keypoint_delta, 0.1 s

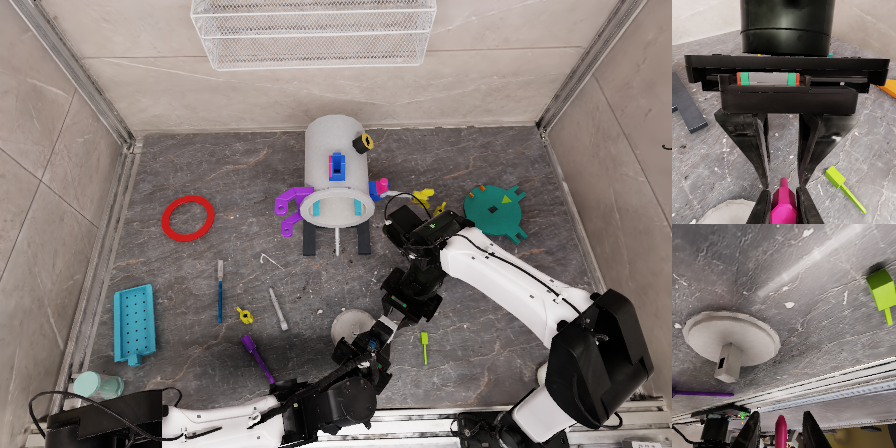R 114 741 171, -29 88 -38, 80 0 -60, 26. L 89 712 139, 57 36 74, 80 -2 -60, 13. Camera 838, 0 89 45, 100 0 0

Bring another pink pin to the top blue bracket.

R500500500496500503504500497 L469497489482516505503515488
